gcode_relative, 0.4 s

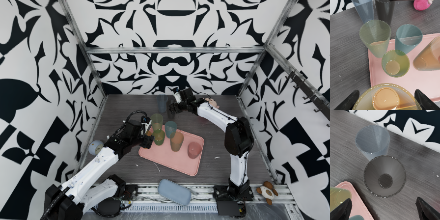R 478 -12 174, 60 37 -71, 53 -85 0, 89. L 255 161 183, 61 -35 -71, -50 -87 0, 81. Camera -146 61 896, 63 0 -78, 0 -100 0

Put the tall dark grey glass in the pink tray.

T1 G91 G1 X19.8 Y11.3 Z-27.0 A0.0 B0.0 C0.0 S90.0
T2 G91 G1 X0.0 Y0.0 Z0.0 A0.0 B0.0 C0.0 S74.8
